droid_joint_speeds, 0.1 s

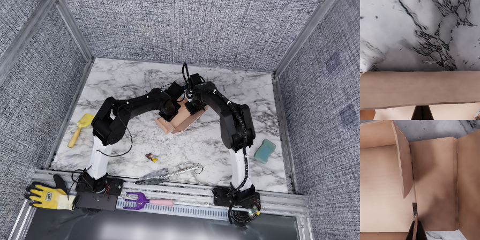R joints 26 127 98 -49 -3 -14, 417 -85 35, 17 14 -98, 65 -76 1, 1. L joints -36 126 93 -40 1 -89, 383 16 22, 22 -18 -96, 76 -58 28, 0. Camera -106 -50 915, 46 3 -89, 9 -100 2

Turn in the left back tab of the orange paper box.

[0.04, 0.46, 0.76, -0.68, 0.12, -0.02, 1.00, 0.02, -0.05, 0.03, 0.06, -0.01, 0.01, 1.00]
